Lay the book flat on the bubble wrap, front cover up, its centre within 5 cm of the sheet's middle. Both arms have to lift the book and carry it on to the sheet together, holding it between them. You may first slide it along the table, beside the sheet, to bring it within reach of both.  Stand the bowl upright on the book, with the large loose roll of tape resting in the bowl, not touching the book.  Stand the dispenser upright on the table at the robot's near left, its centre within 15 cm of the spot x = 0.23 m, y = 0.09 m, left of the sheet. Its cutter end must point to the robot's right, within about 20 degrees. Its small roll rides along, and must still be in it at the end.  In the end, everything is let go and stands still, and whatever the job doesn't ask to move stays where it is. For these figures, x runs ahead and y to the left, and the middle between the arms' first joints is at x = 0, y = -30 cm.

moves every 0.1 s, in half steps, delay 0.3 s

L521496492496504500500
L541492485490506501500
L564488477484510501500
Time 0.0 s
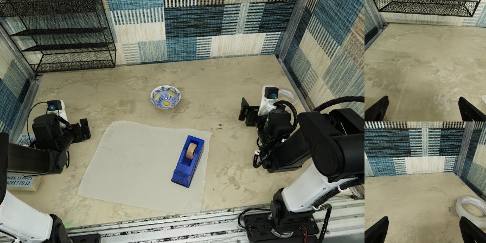C553 R563648387501512599600502499092 L401664375483546587598500519092

L573484470482510503500
L569488465478506502500
L567492465476506502500
L565490467476504502500
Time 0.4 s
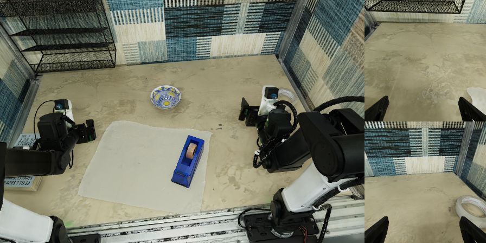C553 R563648387501512599600502499092 L411662372489550586599502512092

L563488467476504502500
L563488467476502502500
L561486465476502504500
L561486465476502504500
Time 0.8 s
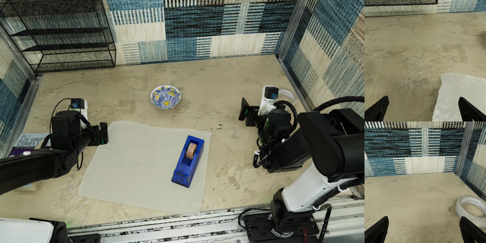C553 R563648387501512599600502499092 L423660368495557582600503504092

L561484463476502504500
L559482463476502504500
L559482463476502504500
L559484463476502504500
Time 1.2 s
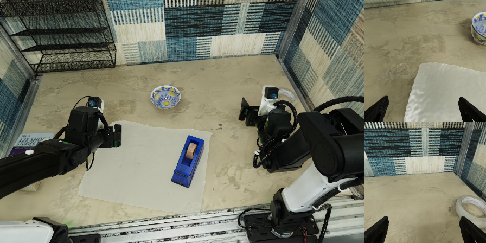C553 R563648387501512599600502499092 L436658364500566575600504496092

L559490463475502506500
L559494461473502508500
L557494460473502508500
L557490462475502508500
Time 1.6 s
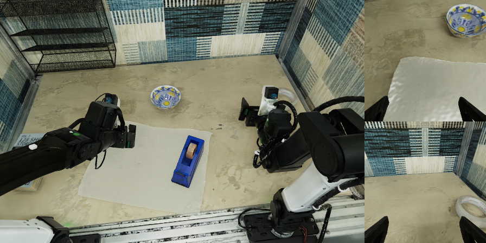C553 R563648387501512599600502499092 L449654359505573568599503489092

L557490462475504508500
L557490462475504508500
L559490461475504508500
L561490461475506508500
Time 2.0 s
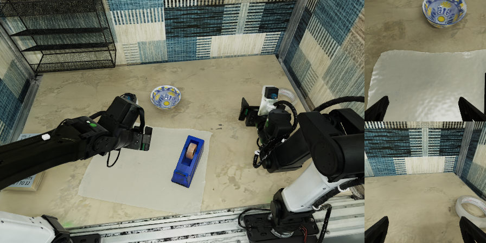C553 R563648387501512599600502499092 L463652353509581558598503481092

L564490459473506508500
L562492457473508508500
L562492455471508508500
L562496453471508508500
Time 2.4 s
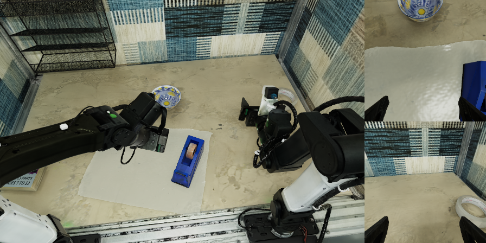C553 R563648387501512599600502499092 L474650350510586551597503476092

L560498455471508508500
L537502463477504508500
L527510466479504508500
L521516470481504509500
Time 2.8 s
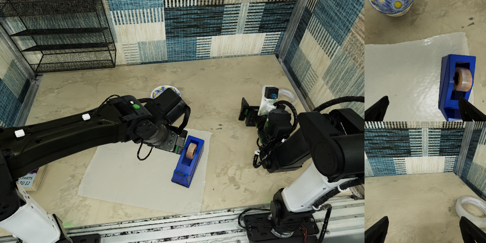C553 R563648387501512599600502499092 L487647345512590541595501470092

L526516474483504507500
L526516474485504507500
L514510479490502505500
L509508483490500505500
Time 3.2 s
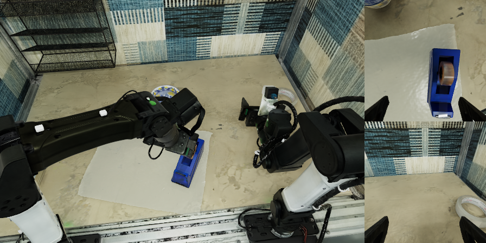C553 R563648387501512599600502499092 L493648342512594533594500466092

L507508487492500503500
L511510487492500505500
L511512485492502505500
L513512485492502505500
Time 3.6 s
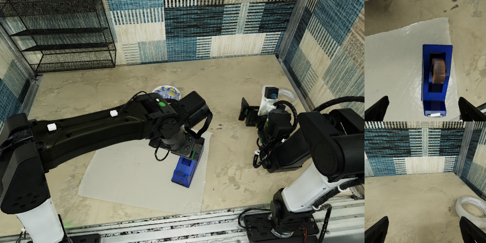C553 R563648387501512599600502499092 L497650340512595529593499464092

L511510487492502503500
L505508488494500504500
L501504490494500504500
L501502492496498504500
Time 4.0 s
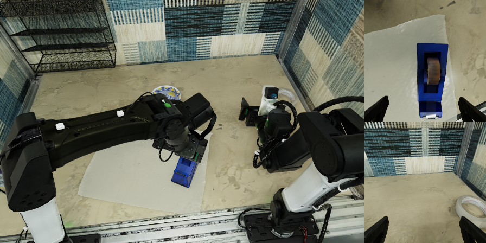C553 R563648387501512599600502499092 L499652339512596527593499463092

L499502492496498504500
L499502492496498504500
L499502492496500506500
L498502494
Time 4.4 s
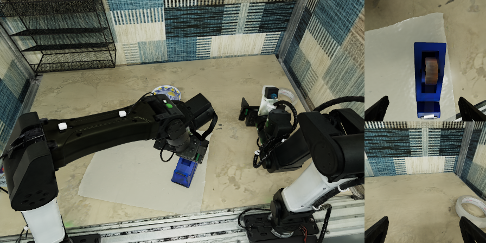C553 R563648387501512599600502499092 L500652339512596526593498463092

L496502496
L494502496
L496502498
hold
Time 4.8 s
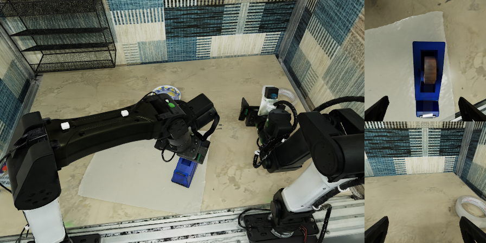C553 R563648387501512599600502499092 L500652338511596525593499463092

hold
hold
L509522507
L517544513
